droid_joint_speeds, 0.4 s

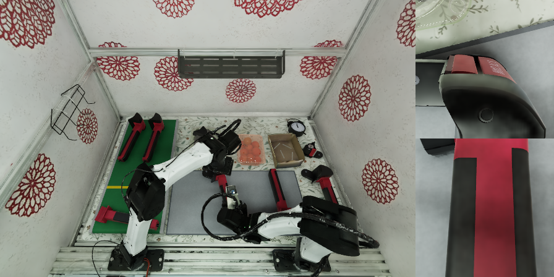R joints 70 93 29 9 40 44, 213 -48 32, 78 20 -59, 23 -97 -4, 36. L joints -47 116 103 -63 -8 -33, 321 -7 133, 27 -9 -96, -25 -97 2, 68. Camera -133 32 892, 63 1 -77, 0 -100 -1

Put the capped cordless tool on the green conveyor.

[0.00, 0.00, 0.00, -0.01, -0.01, -0.03, 1.00, 0.15, 0.11, 0.23, -0.23, 0.32, 0.12, 0.26]
